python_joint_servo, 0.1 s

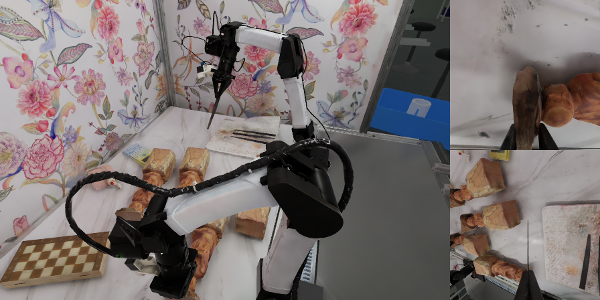R joints -12 109 115 -92 -29 -3, 367 -299 236, 15 46 -88, -11 -87 -47, 2. L joints 14 83 52 -62 -1 10, 209 358 73, -4 0 -100, 6 -100 0, 24. Camera 11 595 675, 28 -75 -59, -94 -34 -1
right.servo_j([-0.207, 1.910, 2.013, -1.614, -0.502, -0.049])
right.gripper.move(0.002)
left.servo_j([0.240, 1.442, 0.905, -1.085, -0.019, 0.183])
left.gripper.move(0.024)

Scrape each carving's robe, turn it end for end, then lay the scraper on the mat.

right.servo_j([-0.207, 1.910, 2.013, -1.613, -0.502, -0.049])
right.gripper.move(0.000)
left.servo_j([0.239, 1.442, 0.913, -1.074, -0.009, 0.170])
left.gripper.move(0.000)
